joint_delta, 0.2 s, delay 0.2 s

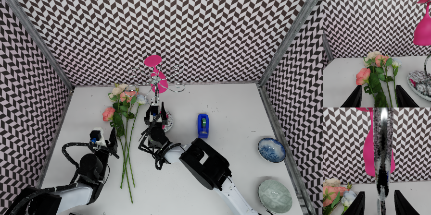R joints 47 139 82 73 49 -11, 486 33 167, 99 -6 15, -6 -100 1, 41. L joints -17 82 12 70 -15 0, 356 243 173, 100 -4 -3, -4 -100 -1, 49. Camera 2 -15 868, 55 3 -83, 0 -100 -4

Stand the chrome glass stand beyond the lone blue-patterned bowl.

R493504500521480496499 L500500500500500500501
